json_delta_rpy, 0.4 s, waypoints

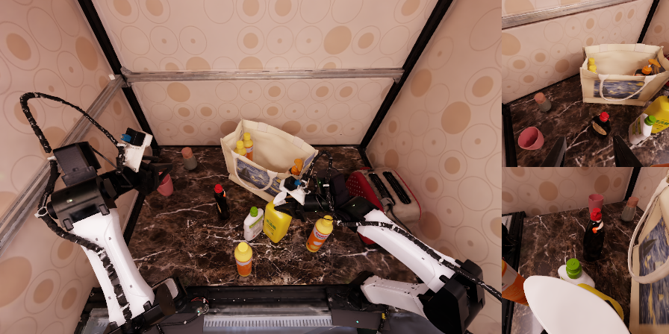R 243 -40 244, 26 85 -46, 95 -30 0, 35. L 255 295 435, 78 -47 -41, -51 -86 0, 47. Camera -129 60 881, 64 -1 -77, -1 -100 0

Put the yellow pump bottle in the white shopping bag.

{"right": {"position": {"x": -13.7, "y": -39.7, "z": 157.2}, "rotation": {"roll": 3.0, "pitch": 1.2, "yaw": -17.0}, "grip": 0.00}, "left": {"position": {"x": -0.1, "y": -0.1, "z": -0.1}, "rotation": {"roll": -0.1, "pitch": 0.1, "yaw": 0.0}, "grip": 0.50}}
